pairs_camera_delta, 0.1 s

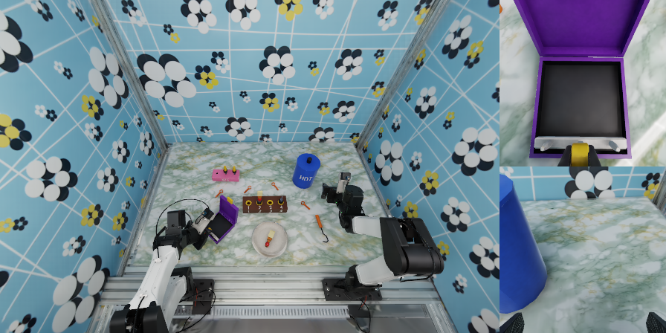R 388 89 932, 7 -47 88, 100 5 -5, 93. L -173 266 846, 44 10 89, 75 52 -42, 12. Camera 884, -1 -62 -78

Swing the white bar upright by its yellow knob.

R: position x=+0 y=+0 z=+0 | L: position x=+4 y=+4 z=+0 rotation rx=+0.5 ry=+1.4 rz=+0.1 grip=-2
